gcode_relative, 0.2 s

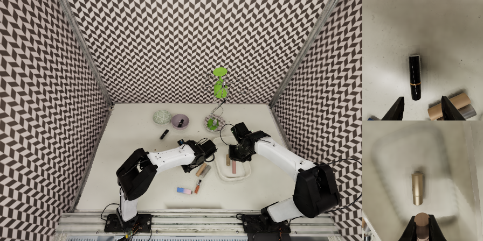R 279 -200 84, 17 6 -98, -15 -99 -8, 17. L 257 32 64, 32 10 -94, 48 -87 7, 46. Camera -115 70 877, 63 0 -78, 0 -100 0

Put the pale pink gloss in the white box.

T1 G91 G1 X0.2 Y-4.0 Z-4.3 A-1.1 B-0.1 C0.1 S0.0
T2 G91 G1 X1.0 Y0.8 Z-2.7 A0.7 B0.0 C1.1 S45.7
